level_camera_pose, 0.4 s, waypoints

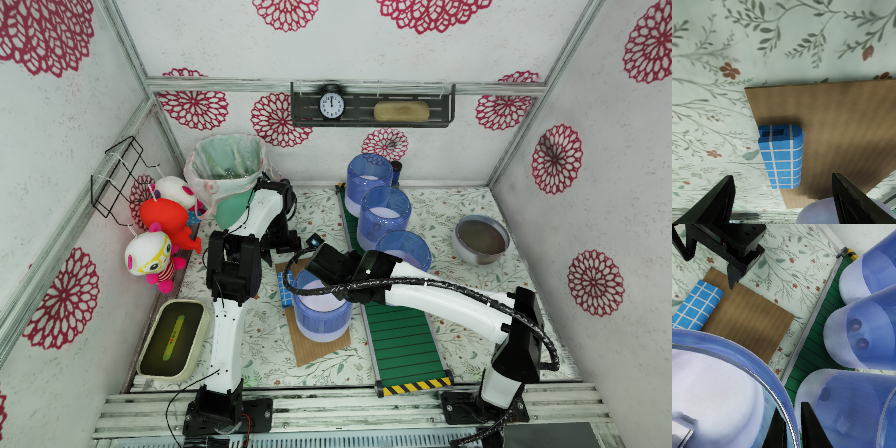R 32 673 397, -9 75 66, 72 -41 56, 9. L -138 811 500, 5 97 -25, 98 0 18, 70. Camera 888, 2 78 62, 100 -2 0
R508668349491575566572459556009 L466703375505597475598500518070

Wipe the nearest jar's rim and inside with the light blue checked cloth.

R507670349490574566573460555000 L466708375506597476598498519069
